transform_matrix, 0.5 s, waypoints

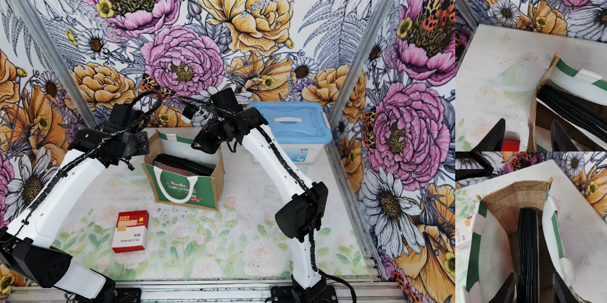R 394 26 298, 30 68 -67, 91 -42 -1, 37. L 384 216 303, 69 12 -71, 16 -99 -1, 46. Camera -139 -67 879, 65 -1 -76, -1 -100 0
right matrix: 0.286 0.909 0.302 0.394 0.605 -0.416 0.679 0.026 0.743 -0.011 -0.669 0.298; gripper: 0.037
left matrix: 0.704 0.161 0.692 0.384 0.106 -0.987 0.122 0.216 0.702 -0.012 -0.712 0.303; gripper: 0.046

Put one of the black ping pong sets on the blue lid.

right matrix: 0.270 0.919 0.287 0.390 0.603 -0.394 0.693 0.028 0.750 -0.014 -0.661 0.302; gripper: 0.036
left matrix: 0.671 0.161 0.724 0.397 0.105 -0.987 0.122 0.210 0.734 -0.006 -0.679 0.310
